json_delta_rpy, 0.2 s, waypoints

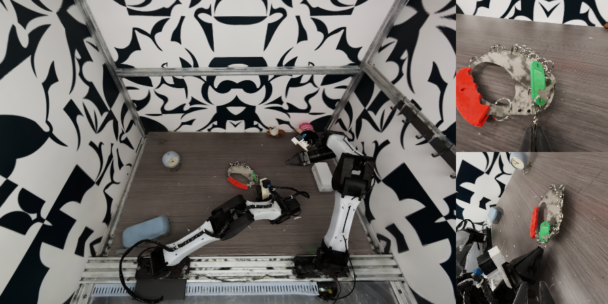R 408 -230 151, -1 92 -39, 56 -32 -76, 12. L 339 -97 26, 90 34 -29, 35 -94 -2, 1. Camera -116 62 885, 62 -1 -78, -1 -100 1

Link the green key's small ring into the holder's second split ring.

{"right": {"position": {"x": -0.1, "y": -0.1, "z": 0.1}, "rotation": {"roll": -0.1, "pitch": 0.0, "yaw": 0.1}, "grip": 0.12}, "left": {"position": {"x": -0.5, "y": -1.5, "z": -3.3}, "rotation": {"roll": -0.5, "pitch": 0.2, "yaw": -0.2}, "grip": 0.00}}
